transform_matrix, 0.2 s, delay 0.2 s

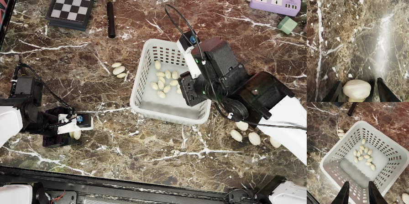R 278 -85 215, 48 36 -80, 47 -88 -11, 29. L 195 219 27, 1 -49 -87, -100 -4 2, 54. Camera -10 -7 883, 33 0 -94, -1 -100 -1
right matrix: 0.739 0.471 0.483 0.278 0.323 -0.876 0.359 -0.085 0.592 -0.110 -0.799 0.215; gripper: 0.029
left matrix: 0.048 -0.999 0.005 0.195 -0.868 -0.045 -0.494 0.219 0.494 0.020 -0.869 0.027; gripper: 0.054

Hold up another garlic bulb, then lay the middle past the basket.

right matrix: 0.739 0.470 0.483 0.278 0.324 -0.876 0.358 -0.085 0.591 -0.108 -0.799 0.215
left matrix: 0.048 -0.999 0.011 0.199 -0.869 -0.047 -0.493 0.219 0.493 0.015 -0.870 0.023
